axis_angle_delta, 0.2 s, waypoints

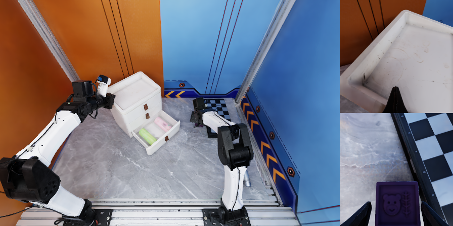R 512 -255 55, 53 -17 -83, -32 -95 -1, 71. L 492 232 281, 82 -28 -50, -33 -94 -1, 0. Camera -58 -63 795, 65 0 -76, 0 -100 -1

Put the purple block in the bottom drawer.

right position: 0.3 0.2 -1.5; rotation: -0.22 0.65 0.73 1.0; gripper: 7.2
left position: -0.3 0.1 -1.5; rotation: 0.17 0.98 0.07 3.0; gripper: 0.0
